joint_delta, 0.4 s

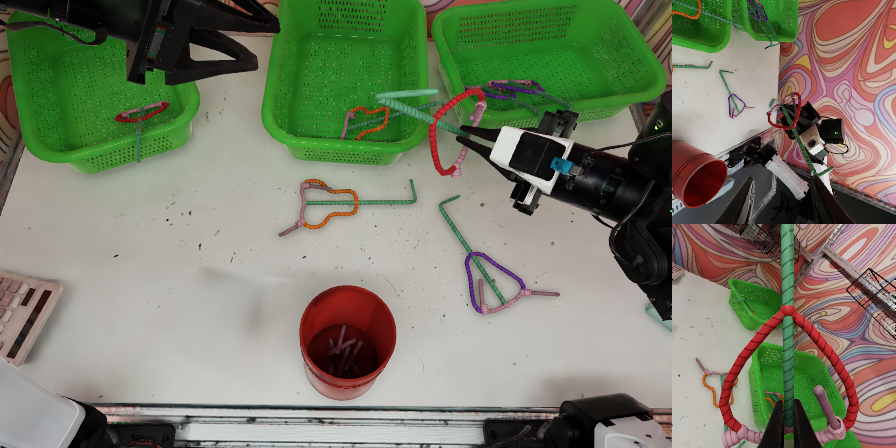R joints 7 58 44 -2 -50 -52, 291 -144 289, 53 83 -16, 70 -33 63, 7. L joints -18 98 127 -80 49 -46, 300 72 405, 16 -85 -51, 8 -50 86, 38. Camera -16 15 690, 45 -3 -89, -1 -100 3

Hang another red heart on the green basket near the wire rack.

R485516479549454415499 L430584563452547467501
